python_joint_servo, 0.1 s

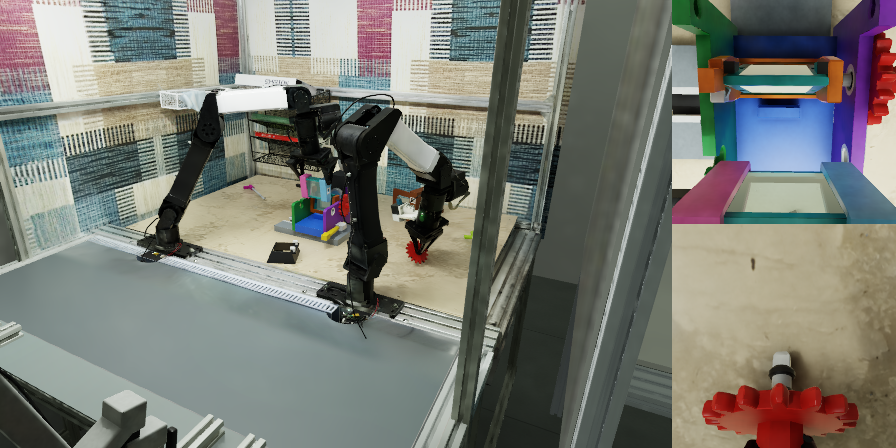R joints -24 81 47 -47 -16 -93, 248 -366 47, 23 20 -95, 92 -36 14, 20. L joints -56 118 123 -85 -13 -53, 273 -25 187, 26 -1 -97, -3 -100 0, 87. Camera -864 -705 576, 82 44 -37, 47 -88 0
right.servo_j([-0.419, 1.414, 0.821, -0.821, -0.280, -1.625])
right.gripper.move(0.020)
left.servo_j([-0.982, 2.062, 2.148, -1.485, -0.228, -0.928])
left.gripper.move(0.087)

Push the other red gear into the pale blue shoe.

right.servo_j([-0.414, 1.399, 0.868, -0.887, -0.292, -1.626])
right.gripper.move(0.006)
left.gripper.move(0.074)
